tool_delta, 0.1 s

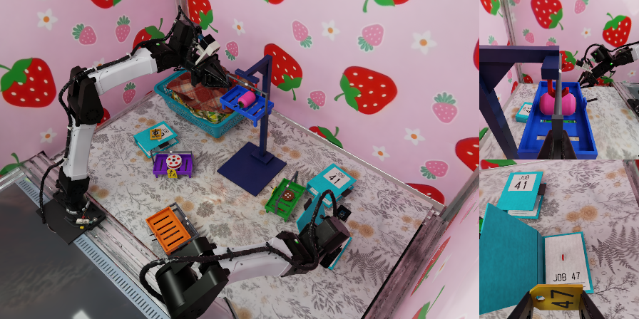R 216 893 495, 40 67 62, 75 15 -65, 42. L -42 663 853, 77 11 -62, -63 -1 -78, 8. Camera 1025, -1 76 65, 100 1 0

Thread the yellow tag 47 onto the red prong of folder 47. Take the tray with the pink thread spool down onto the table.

R480513527496497492495 L500500500500500500494
